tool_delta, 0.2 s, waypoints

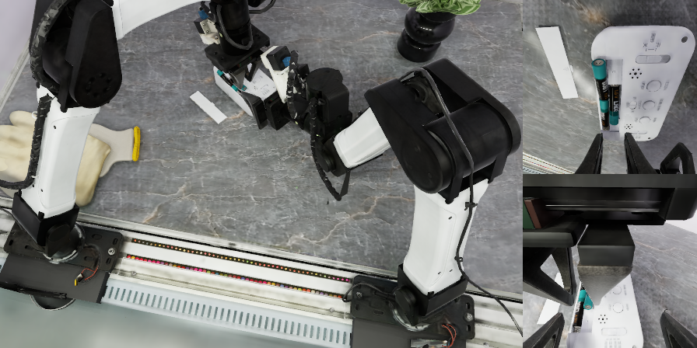R 2 639 472, -62 29 73, 76 -1 65, 91. L -39 630 478, 8 99 -9, 76 0 65, 19. Camera 710, 0 92 40, 100 1 0

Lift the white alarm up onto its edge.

R501499503500501500499 L502500497501501499499
